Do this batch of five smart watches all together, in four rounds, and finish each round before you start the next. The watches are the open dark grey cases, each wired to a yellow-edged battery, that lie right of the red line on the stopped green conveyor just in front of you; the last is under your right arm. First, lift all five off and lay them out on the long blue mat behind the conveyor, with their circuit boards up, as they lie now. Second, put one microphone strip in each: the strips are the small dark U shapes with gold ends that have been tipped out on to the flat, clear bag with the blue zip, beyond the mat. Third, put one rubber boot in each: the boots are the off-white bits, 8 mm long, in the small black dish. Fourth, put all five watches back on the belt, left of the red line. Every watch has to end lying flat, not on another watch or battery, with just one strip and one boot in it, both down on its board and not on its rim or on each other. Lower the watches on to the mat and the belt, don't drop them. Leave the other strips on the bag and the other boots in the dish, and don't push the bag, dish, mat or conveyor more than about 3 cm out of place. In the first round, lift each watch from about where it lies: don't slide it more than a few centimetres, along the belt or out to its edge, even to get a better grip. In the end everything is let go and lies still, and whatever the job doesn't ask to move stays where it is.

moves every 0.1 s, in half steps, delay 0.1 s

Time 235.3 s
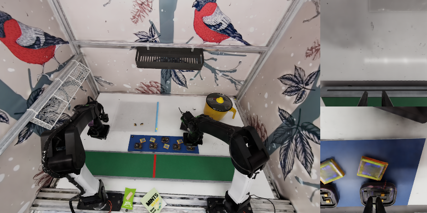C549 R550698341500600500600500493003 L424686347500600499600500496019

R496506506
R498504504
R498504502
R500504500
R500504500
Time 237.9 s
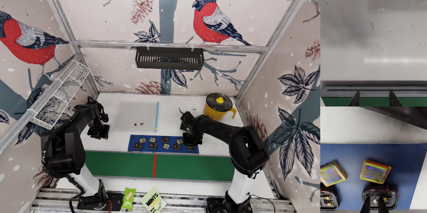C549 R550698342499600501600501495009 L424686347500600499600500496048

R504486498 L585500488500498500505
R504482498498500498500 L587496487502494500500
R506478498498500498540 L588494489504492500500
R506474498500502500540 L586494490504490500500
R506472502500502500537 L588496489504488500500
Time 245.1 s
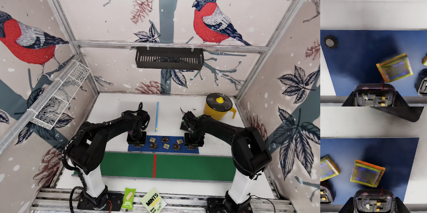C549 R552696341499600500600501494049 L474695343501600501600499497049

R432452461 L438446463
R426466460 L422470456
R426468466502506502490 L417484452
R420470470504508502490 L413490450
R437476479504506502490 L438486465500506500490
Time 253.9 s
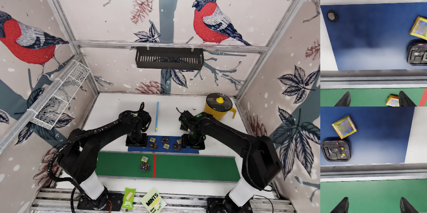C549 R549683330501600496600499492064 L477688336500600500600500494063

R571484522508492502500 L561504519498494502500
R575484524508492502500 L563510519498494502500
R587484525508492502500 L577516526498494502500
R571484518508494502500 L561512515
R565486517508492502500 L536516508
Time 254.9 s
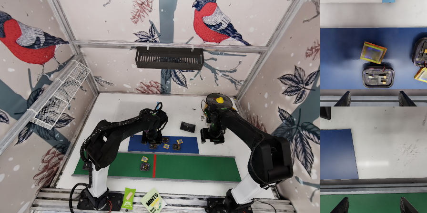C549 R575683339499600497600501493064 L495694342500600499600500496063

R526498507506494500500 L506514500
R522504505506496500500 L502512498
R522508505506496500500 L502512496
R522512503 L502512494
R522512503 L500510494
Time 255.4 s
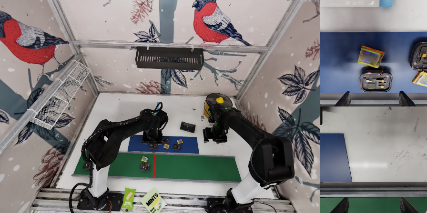C549 R578683340499600498600501494064 L495694342501600500600499496063

R520512505 L500510494
R518510503 L500506496
R514508501
R512504499
R512502497
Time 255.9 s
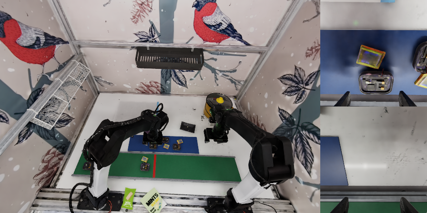C549 R580685341499600499600501495064 L495696342500600499600500497063

R512502497
R512502497
R510500497
R506496500
R502494500
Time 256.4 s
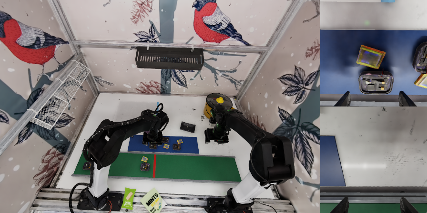C549 R581686340499600499600501495064 L495696342500600499600500497063

R502494502
R502494502
R500494500
R500494500
R500494500
hold
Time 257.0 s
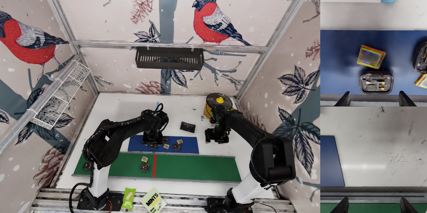C549 R581686341499600500600501496064 L495696342500600499600500497063

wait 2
L502508500
L504516502502502498500
L504520502504502496500
L504520502
L506516504
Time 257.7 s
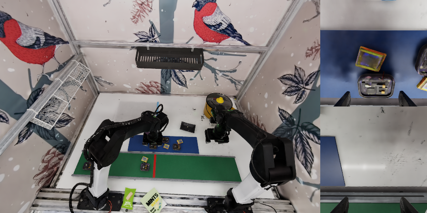C549 R581686341499600500600501496064 L495699341500600500600500497063

L508514506
L506516504
L502514502
L502512502
L502506502
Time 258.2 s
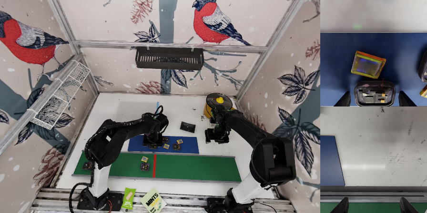C549 R581686340499600500600501496064 L496701342501600501600499497063

L502504502
hold
hold
hold
hold
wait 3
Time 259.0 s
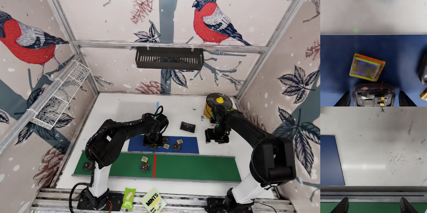C549 R581685341499600500600501496064 L496701342501600501600499497063

hold
hold
L500500500500500500483
L500500500500500500483
L500500500500500500490
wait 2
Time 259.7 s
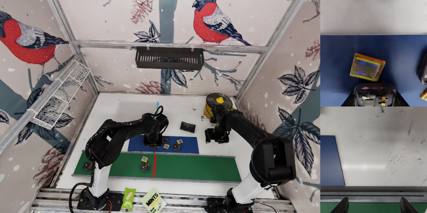C549 R581685341499600500600501496064 L496701342501600501600499497050

hold
L500500500500500500489
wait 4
L500478500
L500456500
L500428500
L502400504
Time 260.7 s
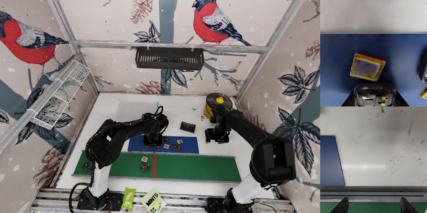C549 R581685341499600500600501496064 L496700342501600500600499497049

L480398491
L453404476
L451426473
L434454467
L424476468
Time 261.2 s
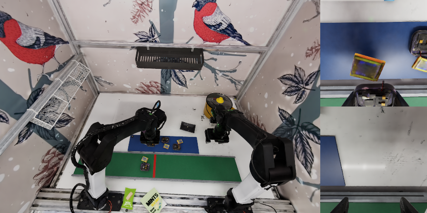C549 R581685341499600500600501496064 L491687339502600502600498496049

L412486461
L437478475
L445474481506502494490
L441478481506502494490
L426484472504502496490
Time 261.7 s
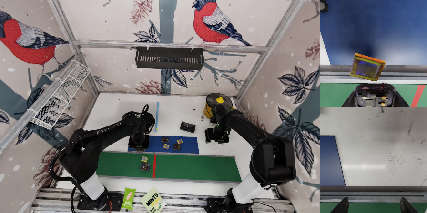C549 R581685341499600500600501496064 L477688332499600498600501496049

L441482477506502496490
L445482477506502496490
L441484475506504496490
L424488470504502496490
L441486477506502496490
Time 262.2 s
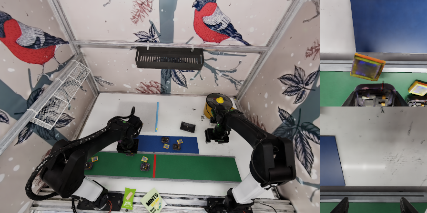C549 R581685341499600500600501496064 L463688325499600498600501497049

L443484475506504496490
L438488469504506498490
L424490462
L440488469
L440490467502506498490
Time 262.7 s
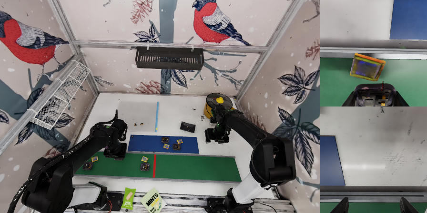C549 R581685341499600500600501496064 L448688319500600499600500499049

L436492465502506498490
L426494460
L442492465500508498490
L456502472500510500490
L467510476500512500490
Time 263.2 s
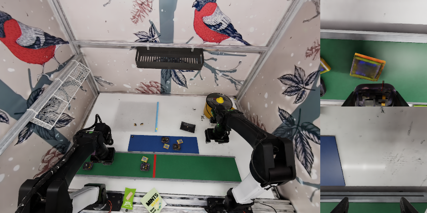C549 R581685341499600500600501496064 L436688314500600500600500500049

L469514478502508500490
L471508487504506500490
L482508499508506500490
L490510507508506500490
L496512508508504500490
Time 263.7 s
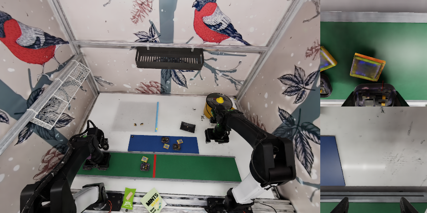C549 R581685341499600500600501496064 L431692309500600496600499497049

L497510510508502500490
L497510510508500500490
L497512510506498500490
L498508508506498500490
L499502510506498500490
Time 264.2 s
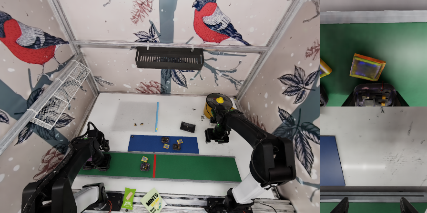C549 R581685341499600500600501496064 L431695309500600496600499495049

L498502508506498500490
L499502510506498500490
L498502508506498500490
L499502510506498500490
L498502508506498500490
L498502508506498500490
L498502508506498500490
L498500508506498500490
L498496508506498500490
L498496508506498500515
L498496508506498500515
L498496508506498500511
L498494506
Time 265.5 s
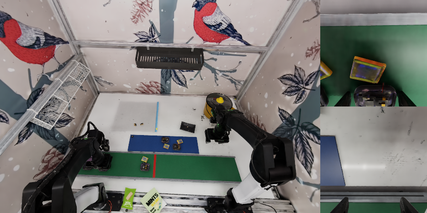C549 R581685341499600500600501496064 L431695309500600498600500495062

L498494504
L500496502
L500482502
L500472502
L504462504
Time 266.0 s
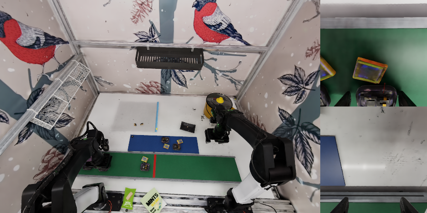C549 R581685341499600500600501496064 L430694310500600500600500496062

L508456506
L535464516
L561474523
L557484521
L557492523494490500500
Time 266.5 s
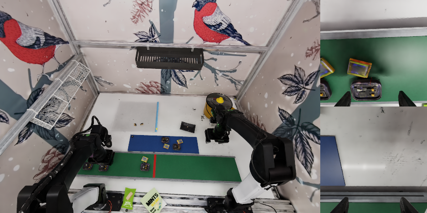C549 R581685341499600500600501496064 L438689314500600501599500490062

L562494529496488500500
L578494538498490500500
L560494533500490500500
L560496537502488500500
L566496541502488500500
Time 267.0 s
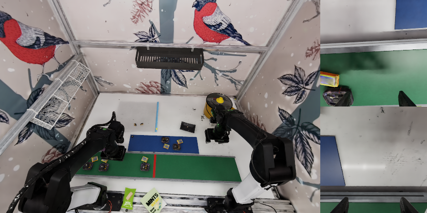C549 R581685341499600500600501496064 L448688318500600498600500492062

L581496546502492500500
L564496541502492500500
L562496539502490500500
L568498539502492500500
L580498542500494500500
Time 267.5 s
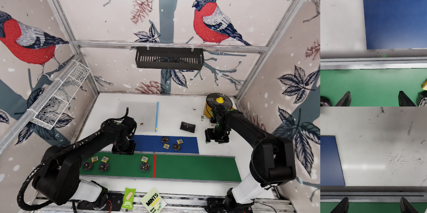C549 R581685341499600500600501496064 L461688325500600499600500494062

L564500531
L564500533500494500500
L568500535500494500500
L580500540
L563502527
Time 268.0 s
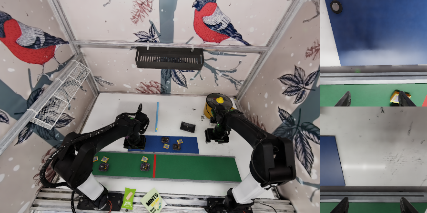C549 R581685341499600500600501496064 L475688333501600501600499494062

L561502523496494502500
L563502523496494502500
L578502532496496504500
L561504521496498504500
L559506517494496504500
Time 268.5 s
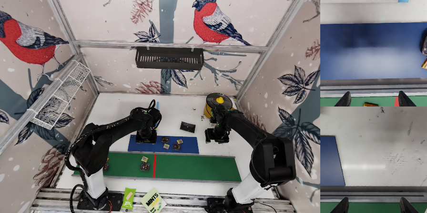C549 R581685341499600500600501496064 L489688341502600502600498495062

L559506517492496506500
L574506528494496504500
L559510517494498504500
L551516509492498506500
L544518508490496509500
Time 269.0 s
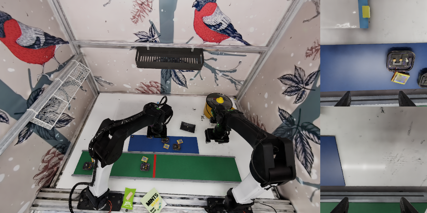C549 R581685341499600500600501496064 L503687348503600503600497495062

L551520511492498506500
L546522508492498506500
L534520498492498506500
L522516495492498506500
L512522491492498506500
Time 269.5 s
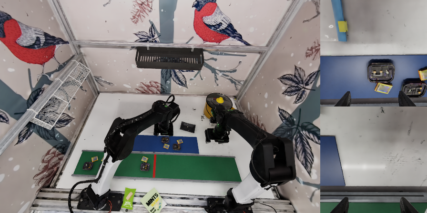C549 R581685341499600500600501496064 L512689353503600502600498496062

L507528490492500506500
L509534489494500506500
L512534491494500504500
L514534493
L514534495
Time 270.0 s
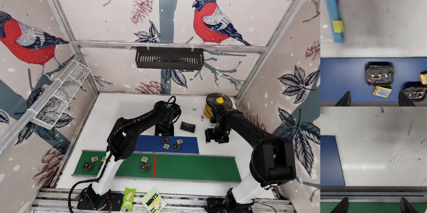C549 R581685341499600500600501496064 L512691353501600500600499497062

L514532495
L514528493
L512522493
L512520491
L510520491
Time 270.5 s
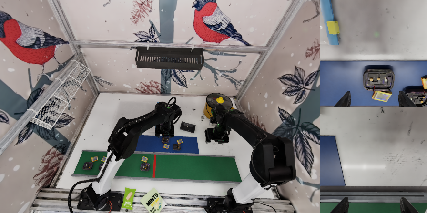C549 R581685341499600500600501496064 L513693353501600500600499497062

L510520491
L508516494
L506508498
hold
L502494502
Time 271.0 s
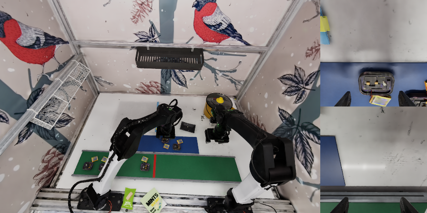C549 R581685341499600500600501496064 L514696352499600498600500496062

L500496502
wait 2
L500508498500502500500
L500514498502504500500
L500520496502506500500
L498522492500508502500
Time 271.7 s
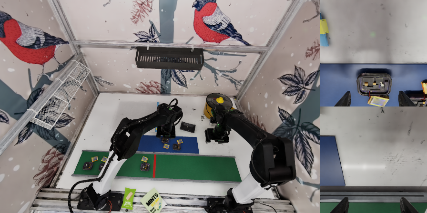C549 R581685341499600500600501496064 L515697352500600499600500497062

L498520494500506502500
L498520496500506502500
L496522494
L494524492498504502500
L492524492498504504500
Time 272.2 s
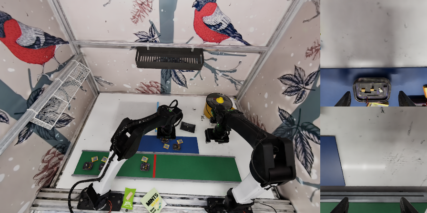C549 R581685341499600500600501496064 L515699352501600500600499496062

L492520494498504504500
L494514494
L494514492498504504500
L492514492498504504500
L492514492498504504500
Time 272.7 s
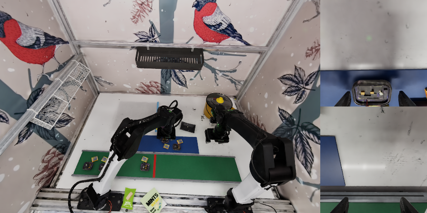C549 R581685341499600500600501496064 L515700352501600500600499495062

L492512494
L496508496
L498504500
L498504500
L496504500
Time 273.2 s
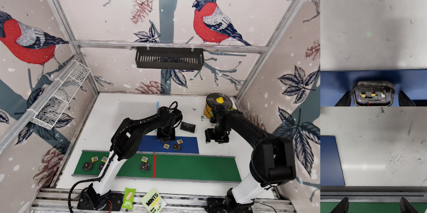C549 R581685341499600500600501496064 L515701351500600499600500494062

hold
hold
hold
hold
L500498500500500500483
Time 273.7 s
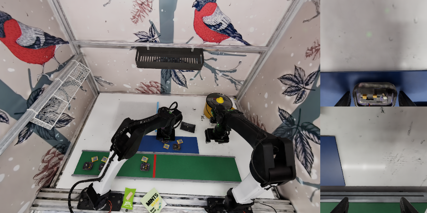C549 R581685341499600500600501496064 L514702351500600499600500494062

L500498500500500500483
L500498500500500500491
hold
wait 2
L502498502500500498489
hold
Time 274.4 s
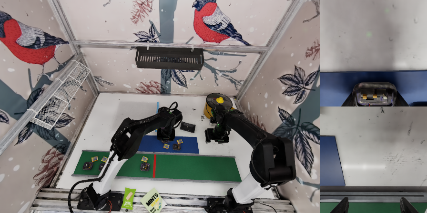C549 R581685341499600500600501496064 L514702351500600499600500494049

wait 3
L502478500
L502458500
L504432502
L502410500
L485406491
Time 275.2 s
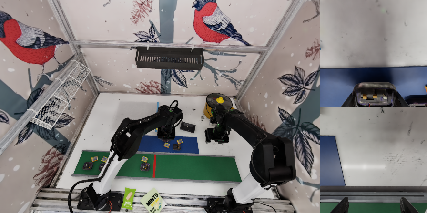C549 R581685341499600500600501496064 L516696353501600501600499493049

L469408480
L442428463
L426442458
L412458457
L418468468504496496490
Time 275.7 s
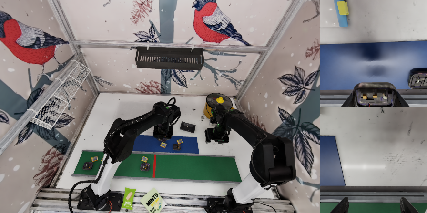C549 R581685341499600500600501496064 L505688345497600496600503492049

L425476474506498494490
L429480474508498492490
L453478484510500491490
L453478486510500491490
L449480485510500491490
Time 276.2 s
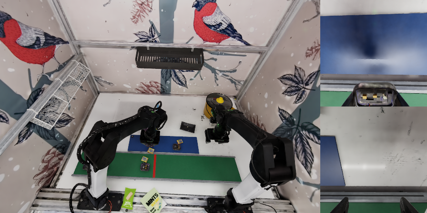C549 R581685341499600500600501496064 L491687338497600496600503494049

L429486474508498494490
L447482483506498494490
L449480485508500494490
L445484479508500494490
L426490466506500496490
